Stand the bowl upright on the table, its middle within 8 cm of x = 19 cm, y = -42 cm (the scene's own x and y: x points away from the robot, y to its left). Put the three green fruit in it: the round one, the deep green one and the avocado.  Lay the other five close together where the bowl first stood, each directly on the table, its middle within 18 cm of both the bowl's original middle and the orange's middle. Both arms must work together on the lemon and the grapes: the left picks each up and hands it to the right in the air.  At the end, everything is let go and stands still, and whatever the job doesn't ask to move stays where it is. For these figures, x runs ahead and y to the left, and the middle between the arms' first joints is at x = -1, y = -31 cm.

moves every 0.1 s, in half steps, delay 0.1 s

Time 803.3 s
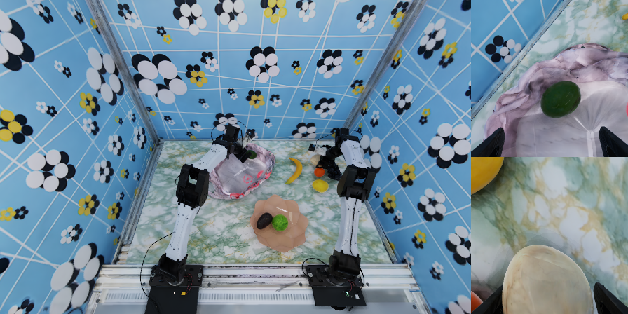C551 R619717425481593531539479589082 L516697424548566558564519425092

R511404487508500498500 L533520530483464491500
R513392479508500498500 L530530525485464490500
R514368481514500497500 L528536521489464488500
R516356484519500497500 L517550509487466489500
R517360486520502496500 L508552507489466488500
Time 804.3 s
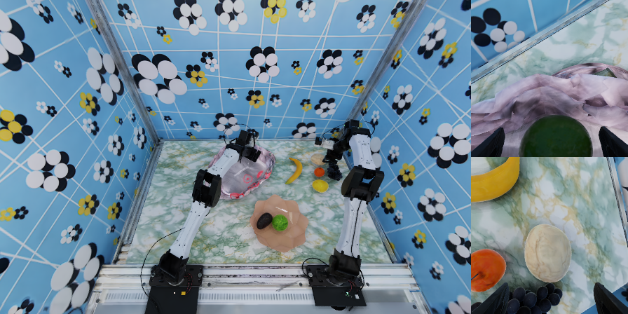C551 R621701421482592534538475589082 L524711433537569562584504445092

R501434497512500500500 L498512497
R502434499512500500500 L496518497
R502434499512500500500 L497516499
R502440499512500500500 L500508500
R499456498509500500500 L497510499
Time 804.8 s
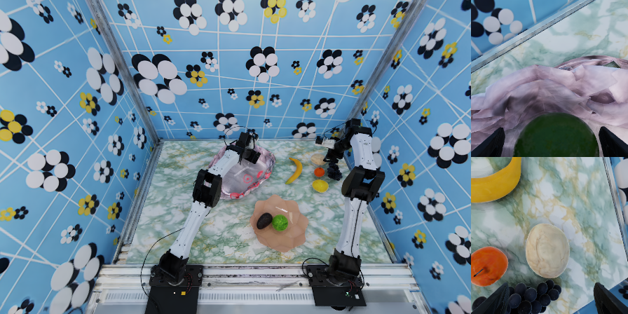C551 R621697421482592535538473589082 L524715433537569562584504446092

R497478499 L496516497
R497506499 L498516497
R498524501 L497508499
R500526500 L498506501
R500526500 L497510499
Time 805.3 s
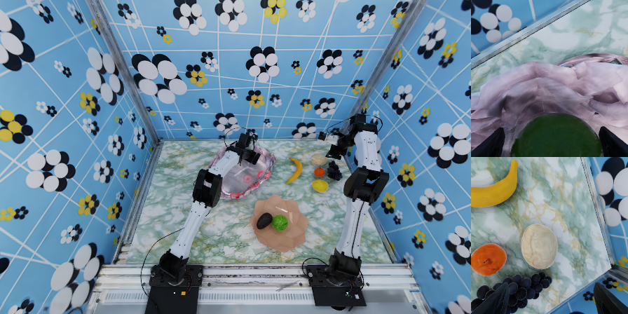C551 R621689421483590540538468587082 L524716433537569562584504446092

R500524500 L496510497
R500524500 L496510497
R500522500 L496510497
R500518500 L496506497
R500508500 L496506497
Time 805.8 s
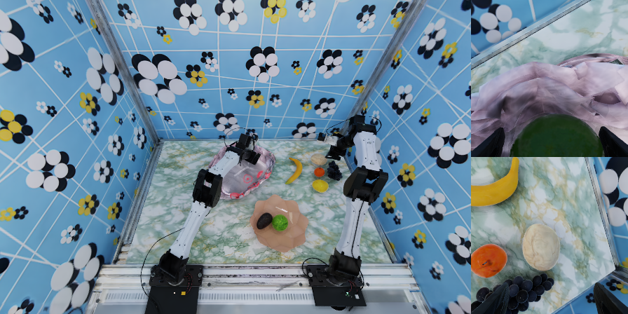C551 R621691420483591539538470588082 L524717433537569562584504446092

L498506497
L499502498498498501460
L502498499500498500460
L503496498500500500460
L503498498500500500460
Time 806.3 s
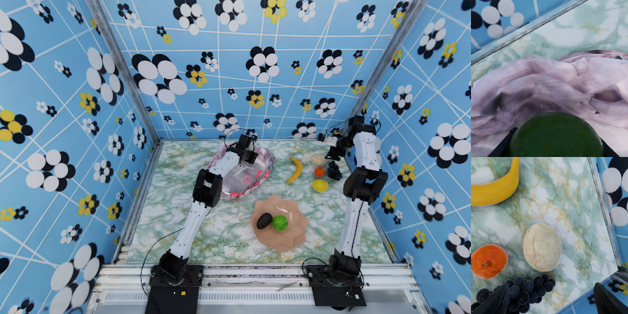C551 R621692420482591538538471588082 L523718433535570563585504448064

L503498498500500500460
L502496499500500500460
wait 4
L498478497
L496458493
L495432487
L492404482499500498490
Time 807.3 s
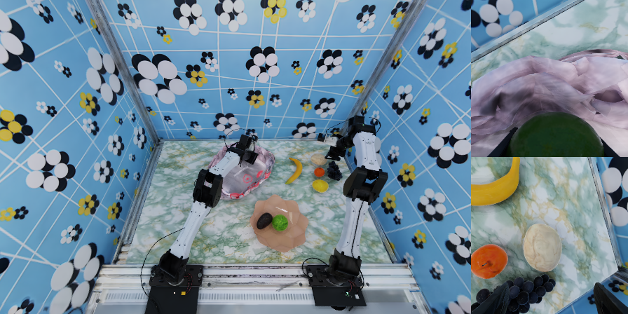C551 R621692420482591538538471588082 L524718432535570562585504448064

L495384466497502499490
L499368457497502499490
L505374442497502499490
L508396427495502498490
L508424415491502500490
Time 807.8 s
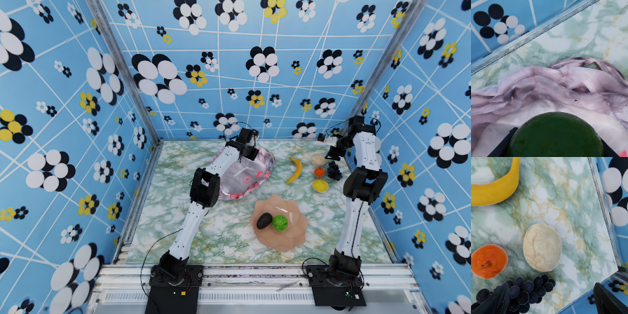C551 R621692420482591538538471588082 L524703426534573559585503447064

L509442413491502500490
L507450414491500500490
L507452414493500499490
L508452415495500498490
L511454416495498498490
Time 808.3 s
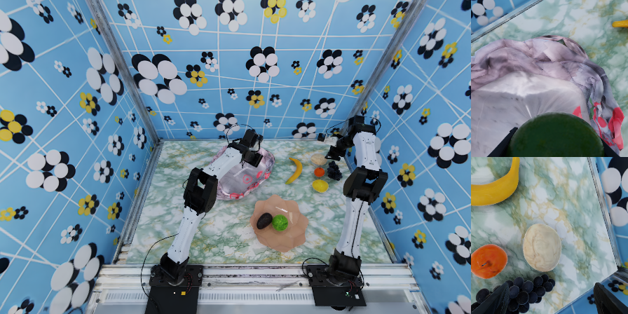C551 R621692421482591538538470588082 L526698408534578552583500445064

L512458418496498497490
L512462418496498497490
L508466415496498500490
L510466419497498499490
L510466419496498497490
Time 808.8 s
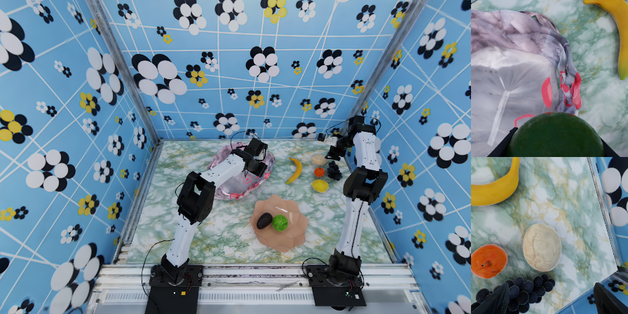C551 R621692421482591538538470588082 L530696391534582546583498444064

L506468416495498498490
L506470416493498499490
L505472415493496499490
L504476413492496502490
L502480409492496502490
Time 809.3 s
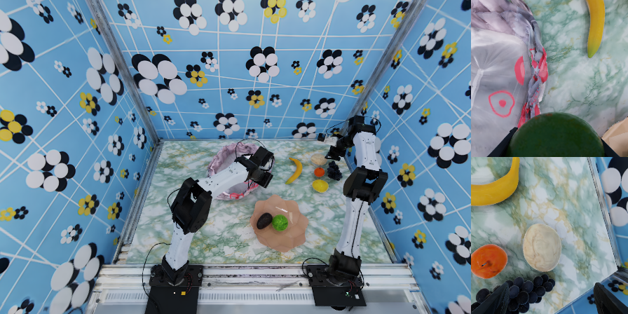C551 R621692421482591538538470588082 L534693374534584542582495443064

L502482412490496503490
L499482411490496503490
L497482412490496503490
L496484411490496503490
L496486411490496503490
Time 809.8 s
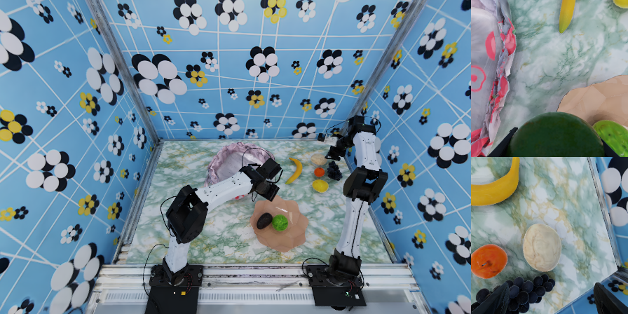C551 R621692421482591538538470588082 L538691357534587536581493442064

L495486413490496503490
L495488413489496504490
L495490413489496504490
L494492412490496506490
L493496413490496506490
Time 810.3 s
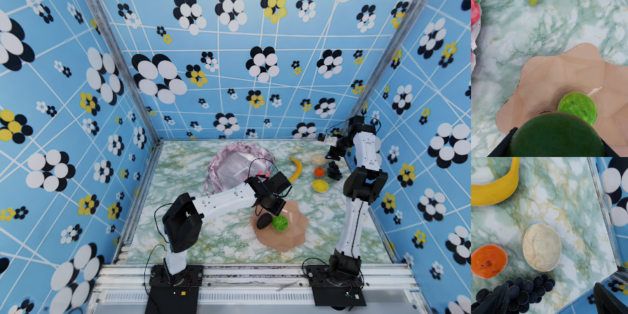C551 R621692421482591538538470588082 L542690339534589530580489441064

L494504414490494506490
L493510417490494506490
L493522422490494506490
L494532428490494506490
L495546441491494505490
